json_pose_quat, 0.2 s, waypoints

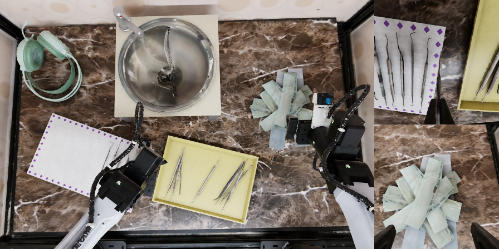R 401 -332 115, 63 0 -78, 1 -100 1, 94. L 231 153 74, 6 3 -100, -21 -98 -4, 3. Camera 282 2 885, 13 1 -99, -1 -100 -2
{"right": {"position": [0.401, -0.332, 0.115], "rotation": [0.001, 0.943, 0.008, 0.333], "gripper": 0.094}, "left": {"position": [0.231, 0.153, 0.074], "rotation": [0.017, -0.994, 0.108, -0.028], "gripper": 0.003}}

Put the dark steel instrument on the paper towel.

{"left": {"position": [0.242, 0.186, 0.084], "rotation": [-0.001, -0.990, 0.136, -0.042], "gripper": 0.000}}
